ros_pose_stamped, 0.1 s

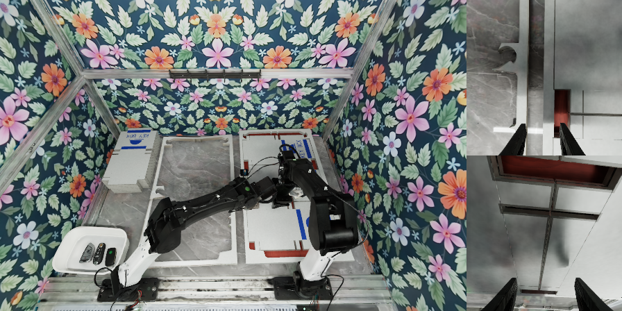R 307 -227 90, -1 28 -96, -100 -10 -2, 61. L 300 -106 105, 46 2 -89, 2 -100 -2, 36. Camera -107 -62 916, 62 0 -79, -1 -100 0
right_pose: {position: {x: 0.3074, y: -0.2270, z: 0.0897}, orientation: {x: -0.734, y: 0.664, z: 0.097, w: 0.103}}
right_gripper: {position: 0.0605}
left_pose: {position: {x: 0.3002, y: -0.1059, z: 0.1055}, orientation: {x: -0.972, y: -0.006, z: -0.237, w: 0.011}}
left_gripper: {position: 0.0364}

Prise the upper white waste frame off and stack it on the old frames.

right_pose: {position: {x: 0.3083, y: -0.2268, z: 0.0792}, orientation: {x: -0.735, y: 0.663, z: 0.096, w: 0.104}}
right_gripper: {position: 0.0601}
left_pose: {position: {x: 0.3027, y: -0.1093, z: 0.0886}, orientation: {x: -0.972, y: -0.007, z: -0.237, w: 0.008}}
left_gripper: {position: 0.0359}
